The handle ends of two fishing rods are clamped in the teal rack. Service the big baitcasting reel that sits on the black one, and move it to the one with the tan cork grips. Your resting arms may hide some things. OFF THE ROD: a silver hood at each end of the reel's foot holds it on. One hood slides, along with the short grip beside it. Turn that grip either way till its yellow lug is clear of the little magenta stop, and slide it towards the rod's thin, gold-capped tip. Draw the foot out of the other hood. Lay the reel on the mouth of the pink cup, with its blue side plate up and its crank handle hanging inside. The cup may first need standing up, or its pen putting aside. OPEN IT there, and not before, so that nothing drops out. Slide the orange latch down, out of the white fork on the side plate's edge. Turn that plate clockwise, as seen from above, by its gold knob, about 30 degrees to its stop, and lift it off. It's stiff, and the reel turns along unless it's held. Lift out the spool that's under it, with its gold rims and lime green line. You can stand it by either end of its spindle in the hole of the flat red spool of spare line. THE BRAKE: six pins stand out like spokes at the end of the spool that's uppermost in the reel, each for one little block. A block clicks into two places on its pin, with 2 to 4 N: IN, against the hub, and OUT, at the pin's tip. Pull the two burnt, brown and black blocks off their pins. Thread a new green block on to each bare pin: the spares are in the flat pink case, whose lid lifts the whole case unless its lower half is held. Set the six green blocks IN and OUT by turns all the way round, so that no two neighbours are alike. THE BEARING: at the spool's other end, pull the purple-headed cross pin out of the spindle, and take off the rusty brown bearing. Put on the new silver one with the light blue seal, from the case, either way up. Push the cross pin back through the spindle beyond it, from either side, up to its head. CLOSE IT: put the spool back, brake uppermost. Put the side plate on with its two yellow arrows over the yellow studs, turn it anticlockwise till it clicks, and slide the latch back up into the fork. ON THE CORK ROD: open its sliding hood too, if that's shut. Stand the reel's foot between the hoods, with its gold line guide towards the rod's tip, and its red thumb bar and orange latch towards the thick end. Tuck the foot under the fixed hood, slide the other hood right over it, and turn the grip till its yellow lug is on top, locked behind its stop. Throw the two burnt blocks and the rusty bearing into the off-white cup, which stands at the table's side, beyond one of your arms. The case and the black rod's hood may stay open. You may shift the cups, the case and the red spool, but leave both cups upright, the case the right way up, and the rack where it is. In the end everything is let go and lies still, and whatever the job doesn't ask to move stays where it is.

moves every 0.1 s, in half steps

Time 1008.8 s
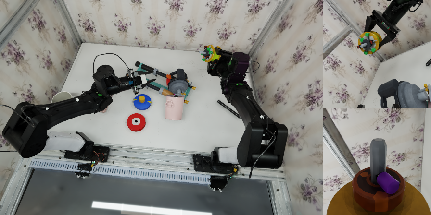C560 R563640402479521596472592474060 L494640367593503537528560426024

R638470489502536500500 L511574527425426519500
R629468484502534500500 L509560527429424517506
R623468482502532500500 L504546524433424514506
R597470485502524500500 L502544522433424514500
R573474487502520500500 L502556518431424517500
